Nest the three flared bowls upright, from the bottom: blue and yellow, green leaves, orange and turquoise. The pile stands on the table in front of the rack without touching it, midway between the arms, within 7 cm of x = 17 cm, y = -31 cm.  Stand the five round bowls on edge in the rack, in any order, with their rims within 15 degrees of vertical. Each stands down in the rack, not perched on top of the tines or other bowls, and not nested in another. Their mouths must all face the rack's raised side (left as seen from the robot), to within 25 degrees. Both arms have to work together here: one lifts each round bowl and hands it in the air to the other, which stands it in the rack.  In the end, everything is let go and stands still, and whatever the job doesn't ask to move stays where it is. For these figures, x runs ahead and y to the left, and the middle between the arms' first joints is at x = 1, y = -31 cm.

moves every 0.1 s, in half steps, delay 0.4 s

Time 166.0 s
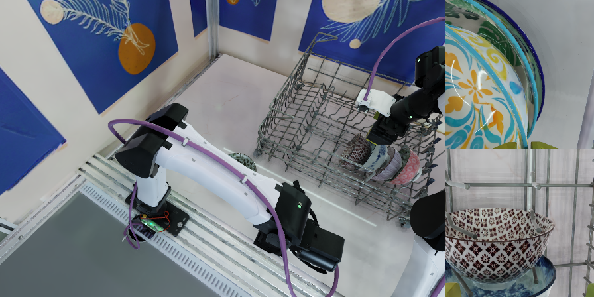C555 R604634356490593534549475583058 L534657294516594532455535418004

L506500506509506496498
L504498507509506499498
L504498507509506499498
L503498505509506499498
L503496505508506497498
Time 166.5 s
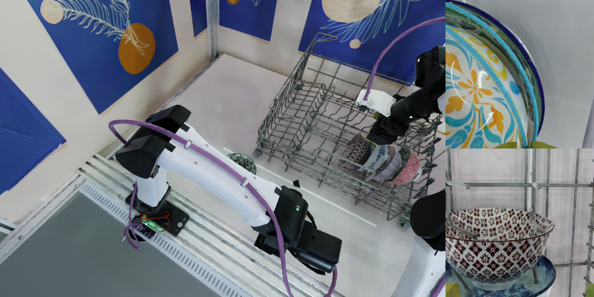C555 R604634356490593534549475583058 L535659294518593532456537418004

L503496505508504497498
L503496505508504497498
L502496503505502497498
L502496503
hold
hold
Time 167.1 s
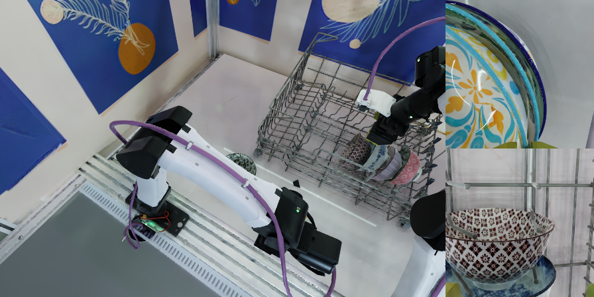C555 R604634356490593534549475583058 L535660295518592533454538420004

hold
hold
hold
L500498500500500500524
L500498500500500500524
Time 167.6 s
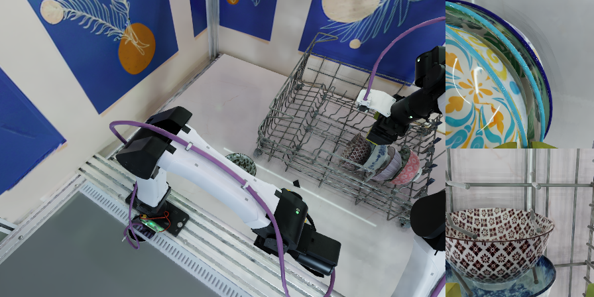C555 R605634356490593534549475583058 L536659295519592535454540421004

L499498498498500501517
L498500494
L498500494
L498500494
L494482487
L490464481
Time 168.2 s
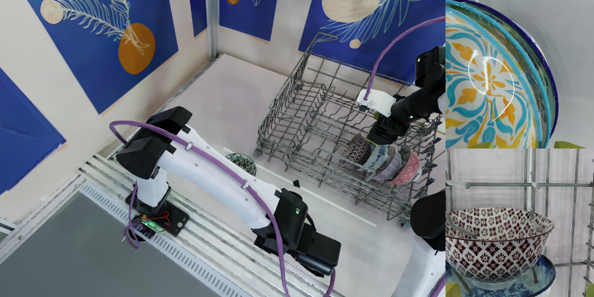C555 R605634356490593535549474583058 L536659296520591537454542422026

L488446474
L481436474
L457446507496500505512
L431460541497504509512
L415468563497506509507
L425478554498508511500
L431484555496510512500
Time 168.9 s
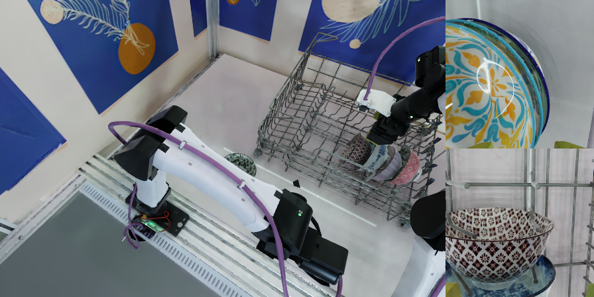C555 R605634356490593535549474583058 L537653292523591535453542422029

L429490556497512514500
L419492563495514515500
L435488550495512511500
L434488548495514511500
L428492550495516515500
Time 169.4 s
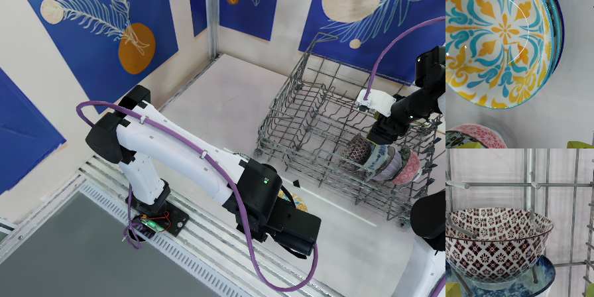C555 R605634356490593535549474583058 L526647300524592532450540424038

L420496557495518515500
L430494546495516515500
L436496537495516515500
L444502527495516515500
L445506526495514515500
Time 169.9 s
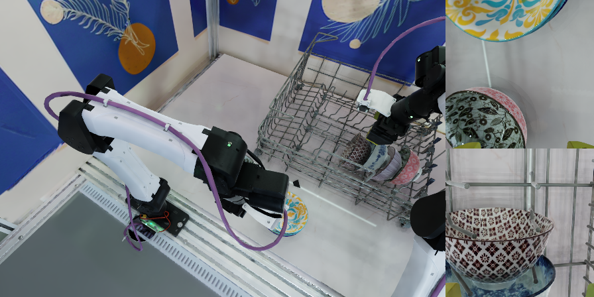C555 R605634356490593535549474583058 L516643311525593528445538426038

L449504521494512513500
L455502515494510513500
L460506512493508512500
L462508508493508512500
L464508507493506512500
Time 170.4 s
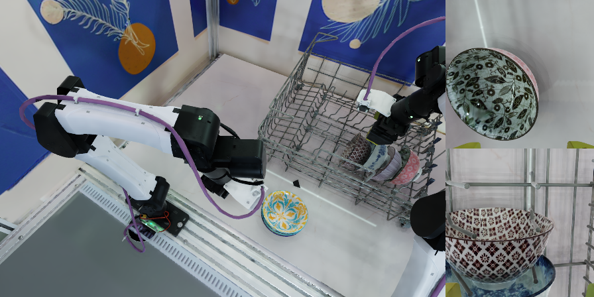C555 R605634356490593535549474583058 L507640320525593526439537429038

L466506506495506511500
L466506506495506511500
L469508504494506509500
L473510499494504509500
L478510495494504509500
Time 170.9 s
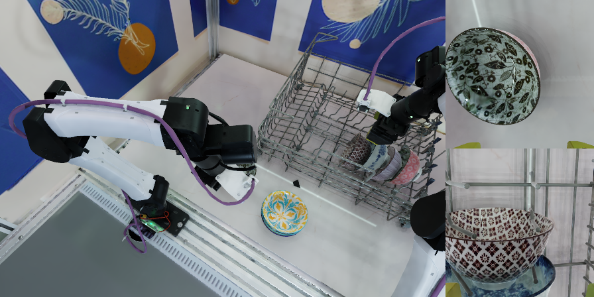C555 R605634356490593535549474583058 L504639324525594525436535431038

L481510493494502509500
L481510493494500509500
L481510493494500509500
L483510497494500506500
L489506498496500505500
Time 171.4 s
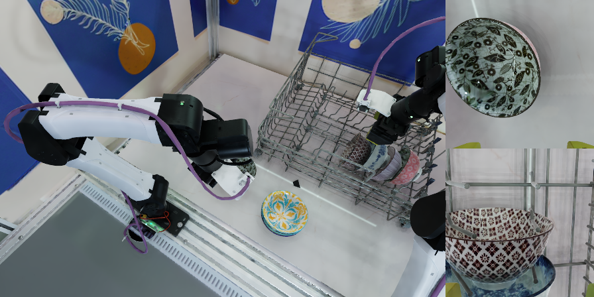C555 R605634356490593535549474583058 L502639325525594525434535433038

L493502497
hold
hold
hold
hold
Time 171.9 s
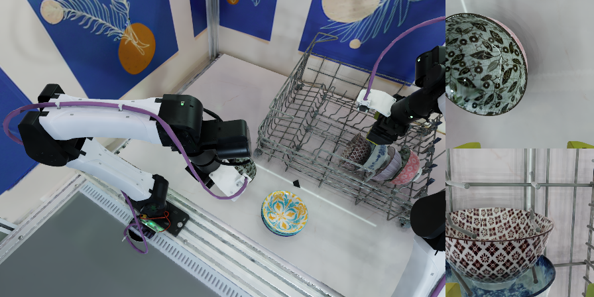C555 R605634356490593535549474583058 L500640324521595522433531432038

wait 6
L505526511
L507554522
L508568523502500499500
L521572525503502493500
L534570523501506487500
L535560520503504486500
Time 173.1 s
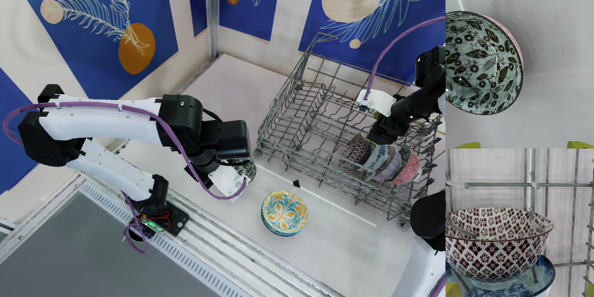C555 R605634356490593535549474583058 L498642325519596522433529432038

L538552518502506484500
L539544515502506484500
L534542516501504487500
L533536514501504490500
L531532511501504490500
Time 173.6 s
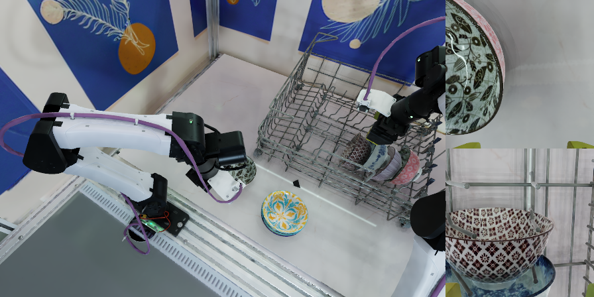C555 R605634356490593535549474583058 L496657330515596523433527431038

L530532509500504493500
L523526506501504494500
L523522506
L520522506
L519526507
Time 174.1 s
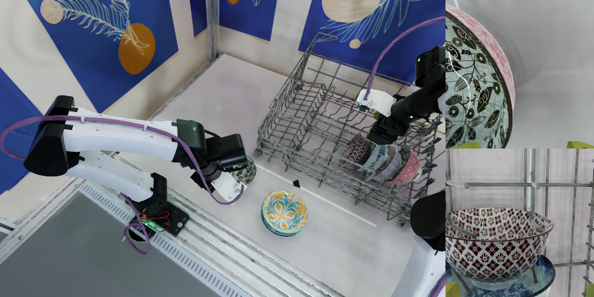C555 R605634356490593535549474583058 L499664332519595524434530432038

L516528506
L515522505
L517516503
L516512502
L513512501
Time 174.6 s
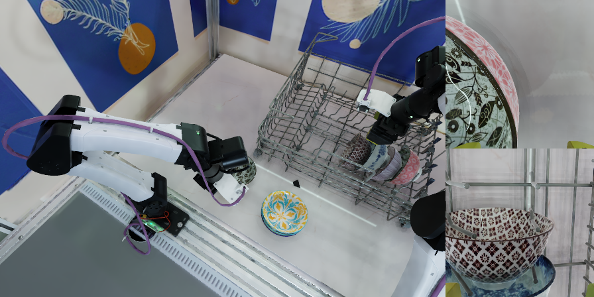C555 R605634356490593535549474583058 L500667333520595524433531432038

L510510501
L508510502
L508508502
L506506501
L504502499
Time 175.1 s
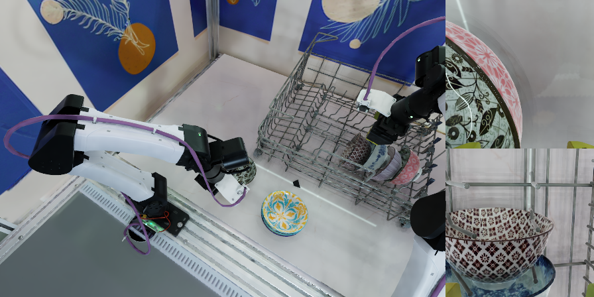C555 R605634356490593535549474583058 L501668333521595524433532433038

hold
hold
hold
hold
R482486480506494513518 L498500501500500500462
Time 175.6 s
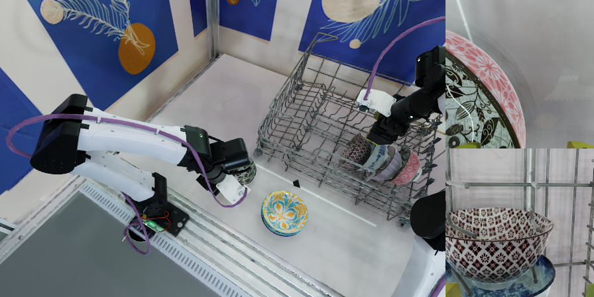C555 R605634356490593535549474583058 L502669333522595524433532433038

R466472463513488523518 L498500501500500500462
R449454448520484535510 L498476501498500501485
R445434453529482541500 L497450499
R442434459533480543500 L499422496499502496500
R438444464531478547500 L504396492501504487500
R451466480521482536500 L507410496503504483497
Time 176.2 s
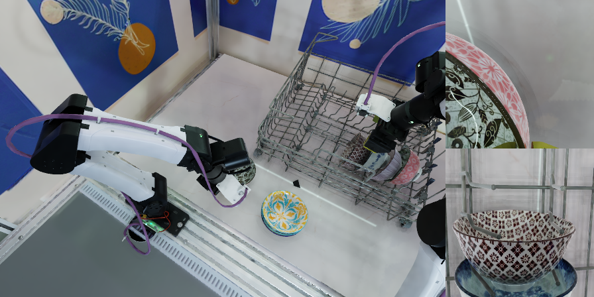C555 R602634351484593533549478584075 L503669333522595524433532433005

R449466476523480538500 L507422488502508474497
R444462470524480540500 L507434481501514468497
R435458452525478546500 L515430476501520458497
R433446449529478548500 L524428475501522451497
R430444448530476550500 L532434476501524451497
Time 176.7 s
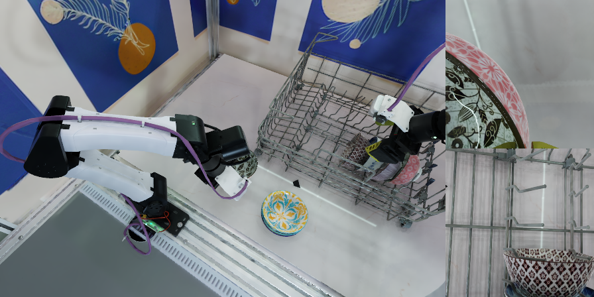C555 R593624341463581545548475584075 L503659333526594522434534433005

R430446448531476551500 L544436480500524450497
R432450447530474552500 L559428485500524442497
R433448446530474552500 L569418488501524437497
R433444446530476552500 L573410490502524434497
R434444443530476552500 L576404488503524431497
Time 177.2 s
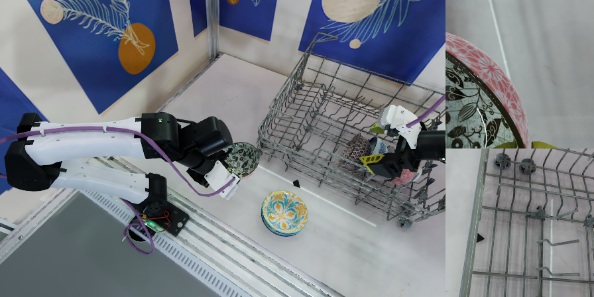C555 R583618330441564549545475586075 L503649329548586518437548439005

R435442442530476552500 L577398485503526428497
R443442446527478549500 L572398486504524430497
R458452461520482542500 L562402488505520439497
R472462480511486531500 L560398489505520439497
R487472494505490523500 L556398490506520441497
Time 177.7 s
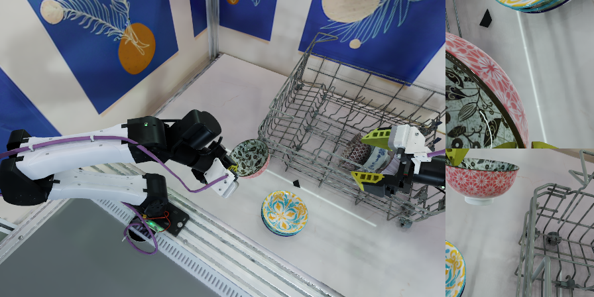C555 R570611318422538549542473587075 L510643327569572508444561444005

R493484500499492517500 L552398492506518441497
R494492499498494516500 L542406491509514448497
R494494499497494514500 L538406492509514451497
R494496499496494512500 L533408492510512453497
R497494499497496509500 L532410494508512454497
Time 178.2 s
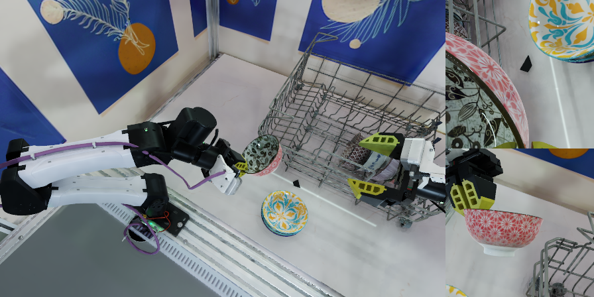C555 R565605312415520548541468586075 L517638325583555500453571447005

R498498501497496507500 L532412494508512454497
R499500503496498505500 L530412495506510455497
R501504504 L529414493507510457497
R502504503 L524418493507508460497
R502502503 L519422497507506464497
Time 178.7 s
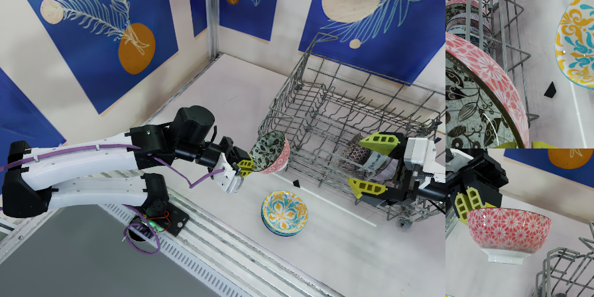C555 R564604312413516546540470586075 L521634324589544495459576449005

L516428499505504468497
L513432498505504471497
L512436500506504472497
L511438498504502473497
L512444500505502478497
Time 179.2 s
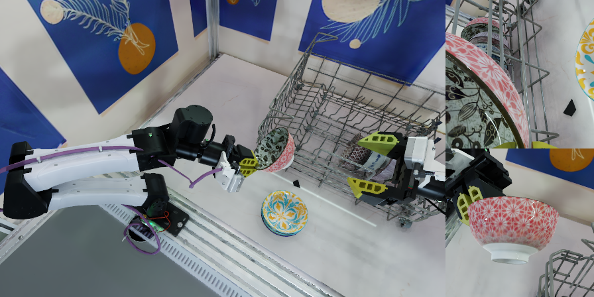C555 R564604312412515545540472587075 L524630323593536492465580451005

L510452501504502481497
L507460500505502485497
L504468499504500488497
L501478502504498492497
L501484502
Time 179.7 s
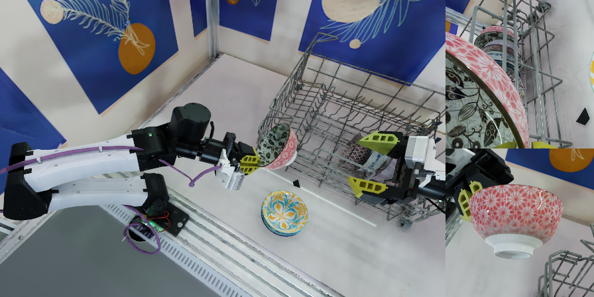C555 R564604312412515545540472587075 L525627323595531491469582452005

L501490504
L501494504
L501496504
L501496504
L501496504
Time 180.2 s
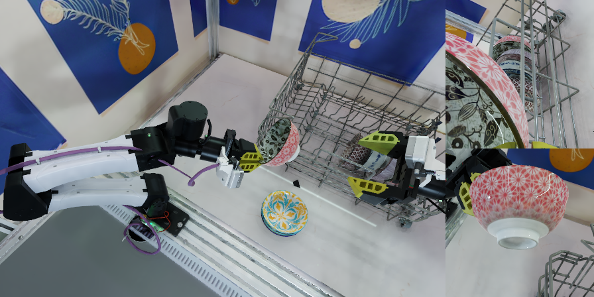C555 R564604312412515545540472587075 L525623323596525491473584453005

hold
hold
L500504500
L499506498
L499506498
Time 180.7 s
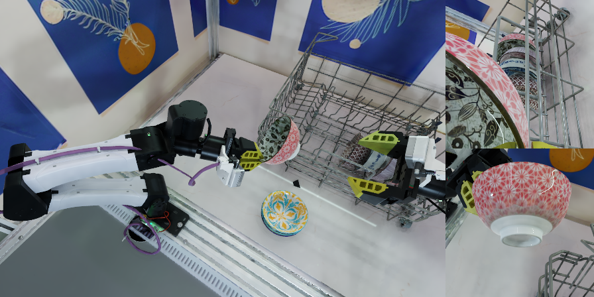C555 R564604312412515545540472587075 L526622324597525492475585453005

L499506498
R477514515 L499506498
R455526530 L499506498
R448530534 L499506498
R445522541506502498500 L499506498
R446512550511506498500 L499506498
R450512545511506498500 L499504498
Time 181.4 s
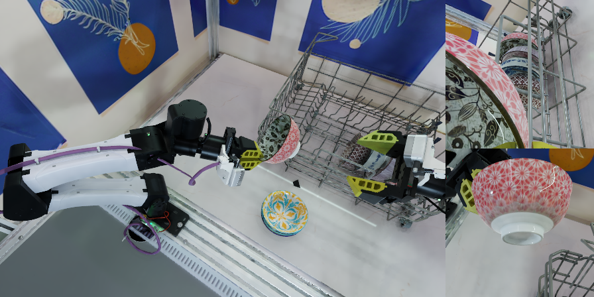C555 R563606313412515545540474588075 L526622324597524493475585454005

R455514544509506499500 L499504498
R463518546507508500500 L499504498
R465524542504508499500 L499504498
R477520530504508499500
R480514525504508499500
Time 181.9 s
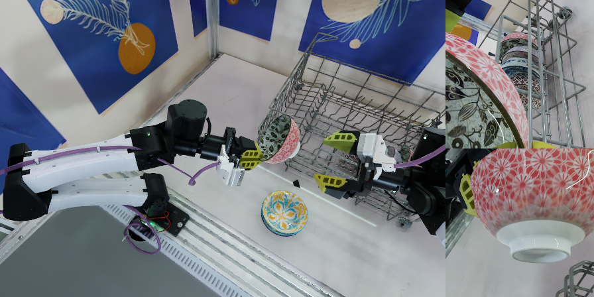C555 R550612319410517541536474590075 L526622324597524493475585454005

R483512521504506499500
R479516519
R482518517
R484514515503504501500
R485514514506504501500
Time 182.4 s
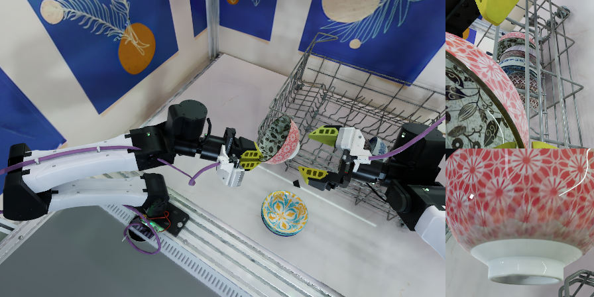C555 R545615324411517543538473589075 L525622324597525493474585453005

R483514514
R484514513
R489512509
R494510506
R497508502
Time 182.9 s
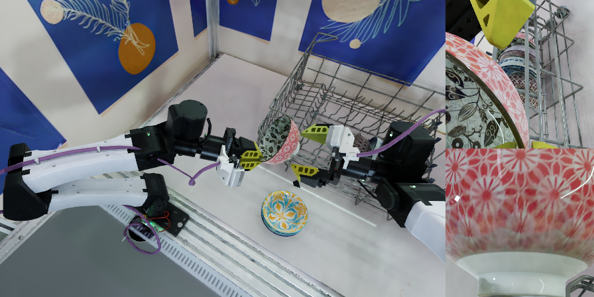C555 R541617327411517543538473589075 L525622324596525493474585453005

R497508502
R497510502
R497504502
hold
hold
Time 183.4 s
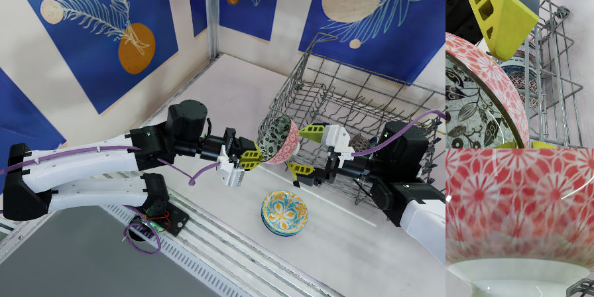C555 R540617328411517543538473588075 L525622324596525493474585453005

hold
hold
hold
hold
R499502498497500499460
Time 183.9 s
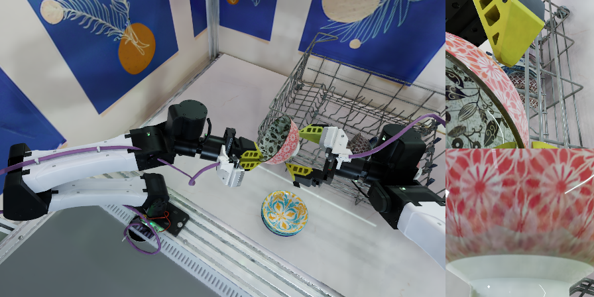C555 R540618328412516545539472588075 L525622324596525493474585453005

R499502498497500499460
R499502498497500499460
R498500497500498500460 L501502497
R498500497500498500460
R498500497500498500460
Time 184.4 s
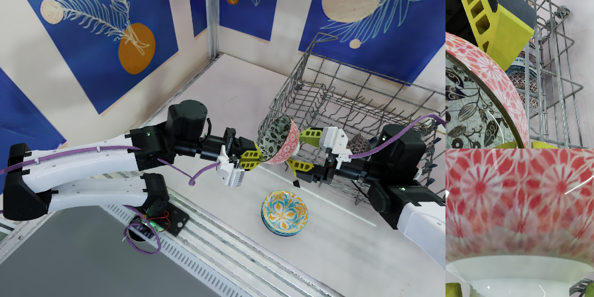C555 R540618328412516545539472587051 L525622324597525493475585453005

L501502497497504499521
L501502497497502499521
L501502497498502501515
R503494501 L499506503
R504494502 L500508507
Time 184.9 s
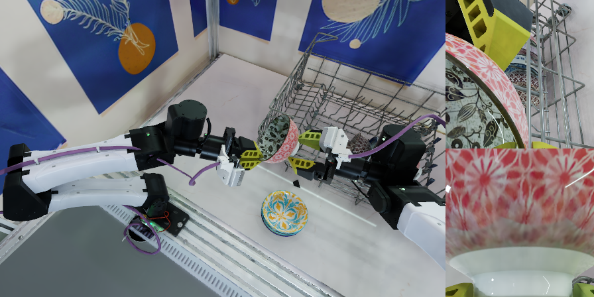C555 R540618328412516545540472587045 L525622324597525493475585453007

R503492501 L499506506
R503492501 L470500505
R503494501 L441492508
R503492501 L417488509
R501494502 L409490500497502507500
R500494500 L410498490495508511500
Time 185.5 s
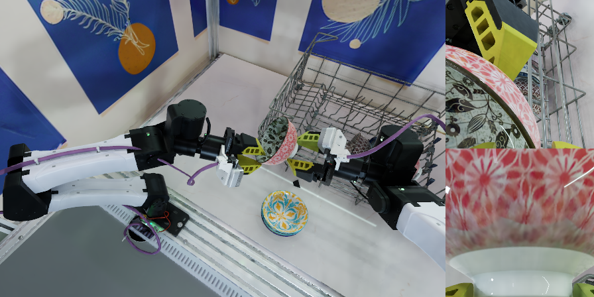C555 R539619328412517544539474588045 L525621323597523491475585454024

R500494500 L420520483489512517500
R529490507502508492490 L447532470485516517500
R556484516500518481490 L474532457483522511500
R564480518498522479490 L491530453484522508500
R578470523501526473490 L494524468486514507500
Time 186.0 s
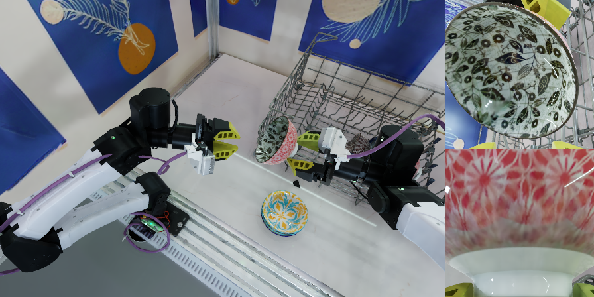C555 R539619328412517544539473588045 L510613330598518501484589458024

R581472518498526468490 L494524480487508509500
R571474513497522471490 L495522484487506509500
R573484519496522464490 L496518491488502508500
R573500526490522459490 L498512494492500506500
R558506522488518467490 L499508498495500503500
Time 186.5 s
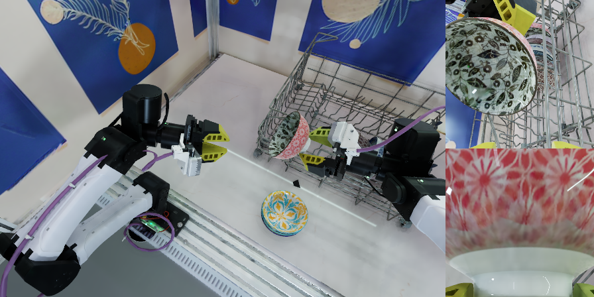C555 R549618332418525551544470585045 L505614327598521495479588458024

R556520537486518464490 L500504500
R551532548481520460490
R556530566479520454490
R556528571480518448490 L501500504
R555526565478514448490 L501500504
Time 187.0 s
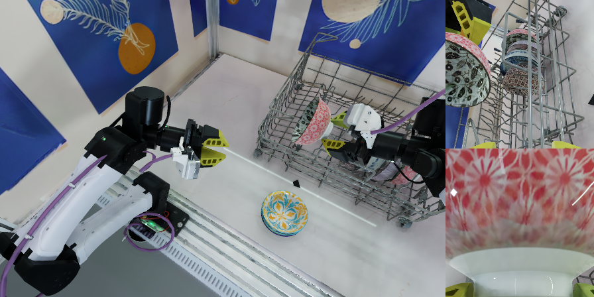C555 R561614338431540561546460579045 L505616325597523492476586455024

R548528559476510446490
R545530554472506447490
R546534549469504446490
R544536541468500444490
R539540530469498446490
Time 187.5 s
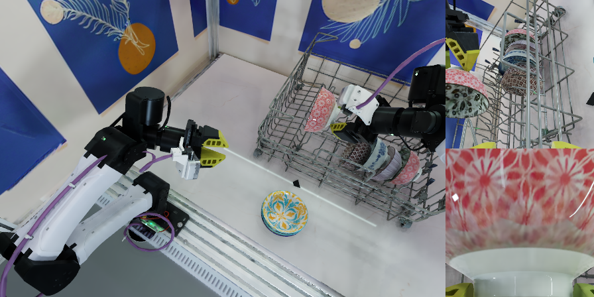C555 R572618353451561562543454578045 L505616325597524492475585454024

R526538502471498459490
R512544485475494459490
R506546480480490456490
R501540490488488453490
R499536503494488454490
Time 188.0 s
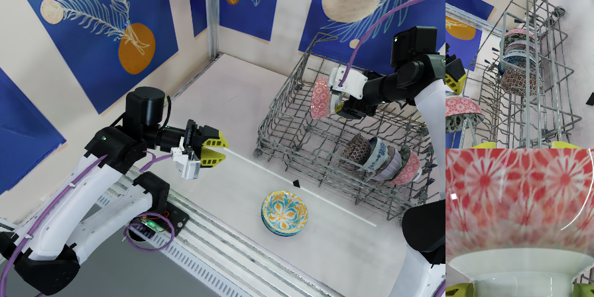C555 R580620370473578556528450582045 L505617325597524492475585454024

R504530507496490457490
R511524505496494469490
R513526508497496471490
R512526511498498472490
R507528514499496469490
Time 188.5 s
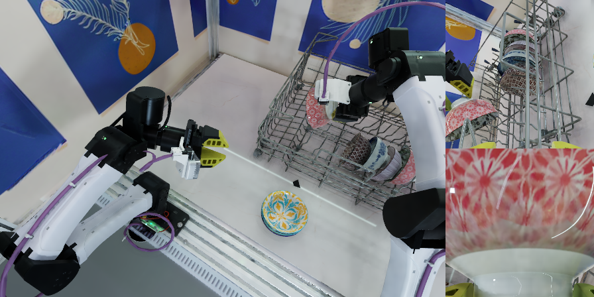C555 R579626369488586549510451587045 L505617325597524491475585454024

R503526515499494469490
R503524515498496472490
R507522510498498479490
R512520507497502485490
R512514504500504488490
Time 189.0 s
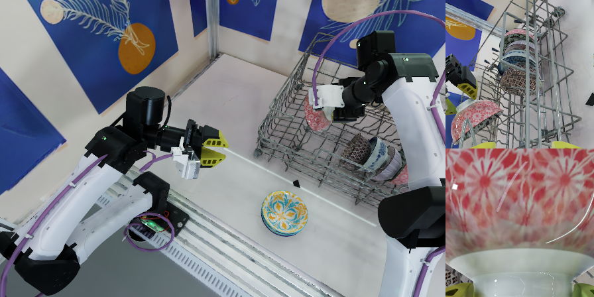C555 R580628371497587549498451587045 L505617325597524491475585454024

R509510503498504489490
R510510501498504489490
R509504499499504491490
R507504500500504493490
R502504499
